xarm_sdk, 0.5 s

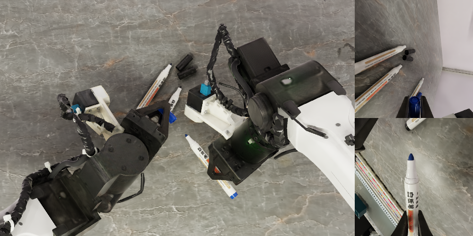R 235 -60 85, -36 38 -85, 59 -61 -53, 13. L 320 40 86, 79 -36 -50, 39 -34 85, 14. Camera 163 -5 751, 22 2 -98, 11 -99 0
right.set_servo_cartesian([235.4, -60.1, 84.8, -148.3, -0.4, 43.8])
right.set_gripper_position(117)
left.set_servo_cartesian([320.3, 40.4, 86.2, 120.5, -7.4, 61.3])
left.set_gripper_position(126)

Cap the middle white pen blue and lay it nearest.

right.set_gripper_position(0)
left.set_servo_cartesian([313.9, 31.0, 84.5, 120.2, -8.0, 60.4])
left.set_gripper_position(0)
